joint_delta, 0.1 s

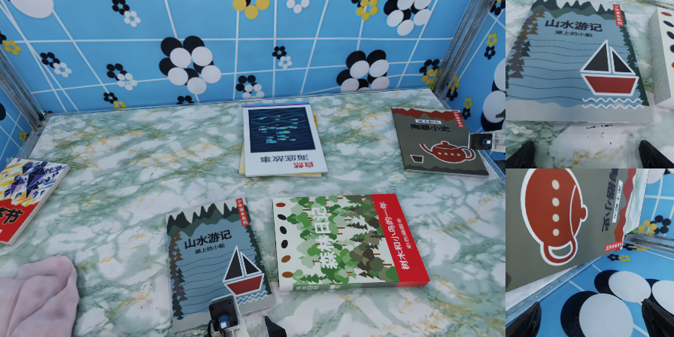R joints -35 117 75 -5 -22 -113, 458 -552 69, 73 -6 -68, 68 -4 73, 93. L joints -89 111 53 -37 -53 -105, 139 33 17, 79 9 -60, 17 -98 8, 93. Camera 21 3 542, 65 -2 -76, -7 -100 -3

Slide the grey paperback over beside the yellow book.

R497530484496504504501 L494527487479503500500
